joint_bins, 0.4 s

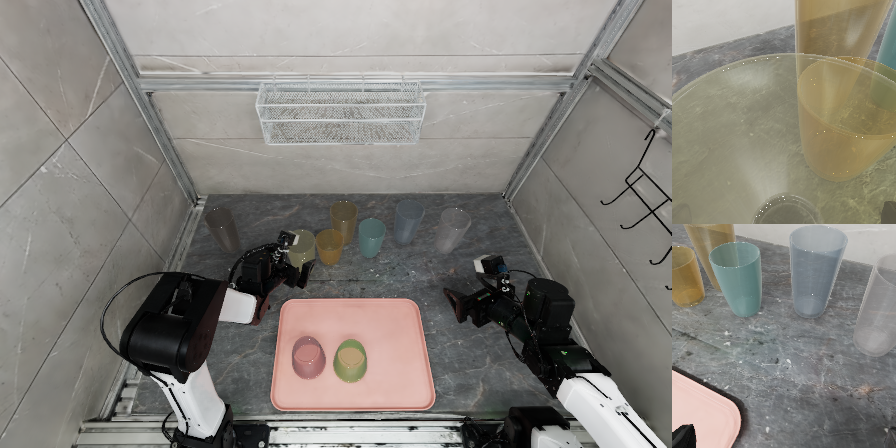R joints 1 46 22 -4 -22 -10, 290 -237 172, 81 38 -44, 42 -91 -1, 92. L joints -11 106 35 46 19 9, 431 169 84, 79 -47 -39, -51 -86 0, 92. Camera -46 64 800, 64 0 -77, 0 -100 0

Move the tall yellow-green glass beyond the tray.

167 144 124 154 169 150 255 127 132 131 128 127 128 255
